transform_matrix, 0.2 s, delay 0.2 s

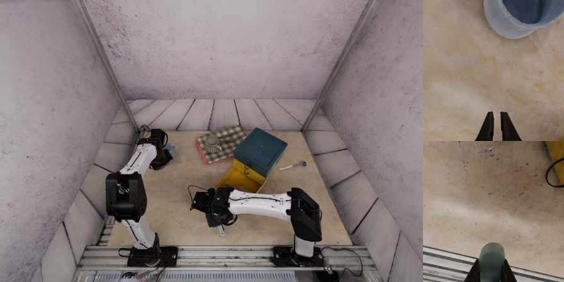R 128 30 92, 9 2 -100, 30 -96 1, 22. L 389 303 127, 25 0 -97, 58 -80 15, 6. Camera -129 57 903, 66 0 -75, 0 -100 0
right matrix: 0.951 0.297 0.093 0.128 0.296 -0.955 0.021 0.030 0.095 0.007 -0.995 0.092; gripper: 0.022
left matrix: 0.777 0.577 0.254 0.389 0.595 -0.804 0.004 0.303 0.206 0.148 -0.967 0.127; gripper: 0.006

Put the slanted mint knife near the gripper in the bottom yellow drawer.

right matrix: 0.949 0.301 0.087 0.127 0.299 -0.953 0.038 0.030 0.095 -0.010 -0.995 0.096; gripper: 0.000
left matrix: 0.777 0.576 0.254 0.389 0.595 -0.804 0.004 0.303 0.206 0.148 -0.967 0.127
